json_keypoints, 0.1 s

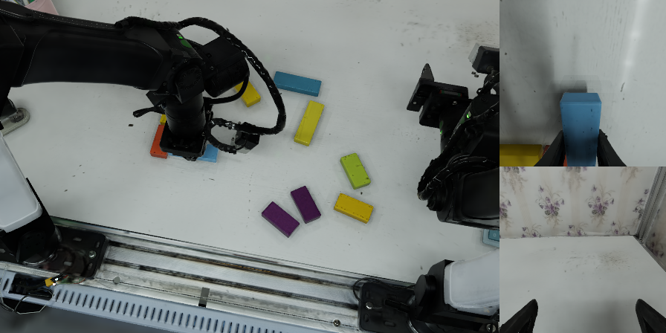R 363 -306 130, 98 -3 -18, -3 -100 0, 91. L 211 104 31, 0 2 -100, -100 -2 0, 27. Camera -131 -61 720, 43 8 -90, 18 -98 0
{"right": {"points": [245.0, -301.5, 152.0, 364.9, -250.1, 130.4, 361.0, -361.2, 130.5]}, "left": {"points": [210.7, 101.3, 151.4, 187.5, 103.9, 31.4, 234.3, 104.6, 31.5]}}

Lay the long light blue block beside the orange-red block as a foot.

{"right": {"points": [245.0, -301.5, 152.0, 364.9, -250.0, 130.5, 361.0, -361.2, 130.6]}, "left": {"points": [215.4, 102.3, 144.4, 197.5, 103.3, 24.4, 233.2, 102.9, 24.4]}}
